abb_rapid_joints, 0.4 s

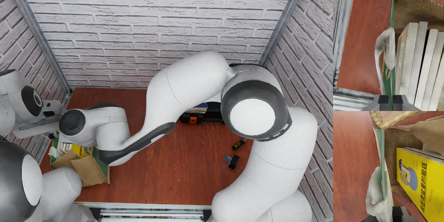R joints 4 24 65 -123 -59 135 -31, 265 230 235, 36 13 -92, -8 99 11, 5. L joints 37 -33 -16 -163 -14 118 61, 272 401 241, -17 -15 -98, 28 -95 10, 4. Camera -115 -40 891, 63 -1 -78, 1 -100 3
T_ROB_R: MoveAbsJ [4.1,24.3,65.2,-122.8,-58.9,134.5,-31.2], vmax, fine, tool0;
T_ROB_R: g_MoveTo 4.7;
T_ROB_L: MoveAbsJ [36.9,-32.8,-15.9,-162.9,-13.9,117.9,61.2], vmax, fine, tool0;
T_ROB_L: g_MoveTo 4.0;

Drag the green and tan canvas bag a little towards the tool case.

T_ROB_R: MoveAbsJ [3.9,21.2,65.3,-123.5,-58.2,135.0,-31.5], vmax, fine, tool0;
T_ROB_R: g_MoveTo 0.0;
T_ROB_L: MoveAbsJ [37.3,-33.1,-15.7,-162.6,-13.8,117.1,61.4], vmax, fine, tool0;
T_ROB_L: g_MoveTo 0.0;
